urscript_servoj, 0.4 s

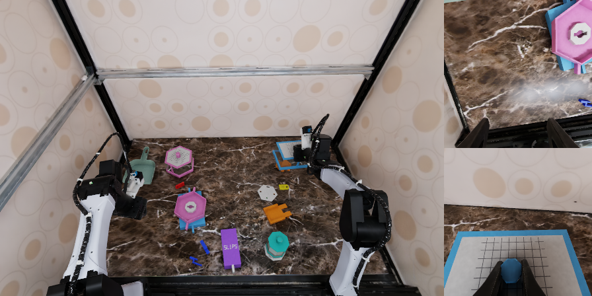R joints 0 113 83 1 -8 -3, 575 -282 164, 86 14 -50, 15 -99 -3, 20. L joints 14 74 73 -76 5 23, 245 349 191, 24 -4 -97, -16 -99 0, 61. Camera -109 38 907, 67 2 -74, 2 -100 -1
servoj([0.0028, 1.9701, 1.4410, 0.0109, -0.1408, -0.0572]) # right
rq_move(201) # right
servoj([0.2486, 1.2945, 1.2777, -1.3246, 0.0954, 0.3962]) # left
rq_move(90) # left

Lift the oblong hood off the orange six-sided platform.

servoj([-0.1547, 1.9118, 1.3955, -0.0307, -0.2800, -0.1721]) # right
rq_move(255) # right
rq_move(92) # left
